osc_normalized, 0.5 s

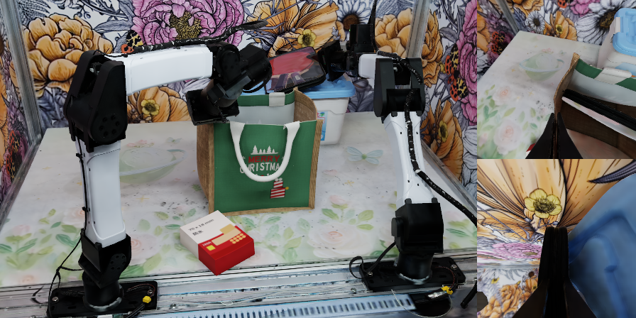R 679 -246 223, 80 57 -20, -5 -27 -96, 15. L 297 95 236, 70 25 -66, 31 -95 -2, 6. Camera -721 130 717, 86 -10 -50, -11 -99 0

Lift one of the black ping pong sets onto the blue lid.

[-0.001, -0.011, -0.021, -0.141, 0.009, -0.008, -0.01, 0.000, 0.000, 0.000, 0.000, 0.000, 0.000, 1.00]
